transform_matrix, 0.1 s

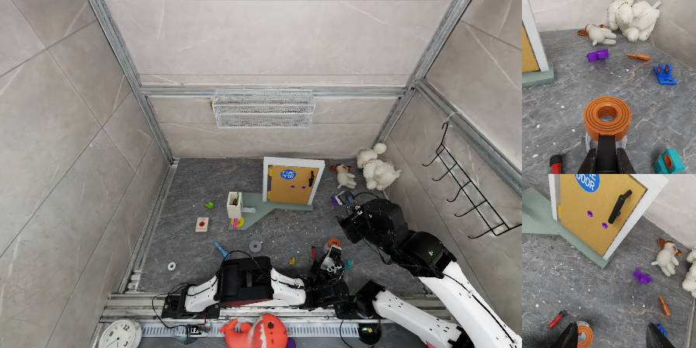R 214 -210 302, 76 20 -62, 48 -82 32, 54. L 159 -207 93, 85 -45 -27, -46 -89 4, 14. Camera -120 63 901, 64 0 -77, 0 -100 0
right matrix: 0.438 0.476 0.763 0.214 0.540 -0.818 0.200 -0.210 0.719 0.324 -0.615 0.302; gripper: 0.054
left matrix: 0.259 -0.459 0.850 0.159 -0.093 -0.887 -0.451 -0.207 0.962 0.038 -0.272 0.093; gripper: 0.014

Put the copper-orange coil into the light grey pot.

right gripper: 0.053
left matrix: 0.217 -0.452 0.866 0.161 -0.098 -0.892 -0.441 -0.208 0.971 0.011 -0.238 0.083; gripper: 0.000
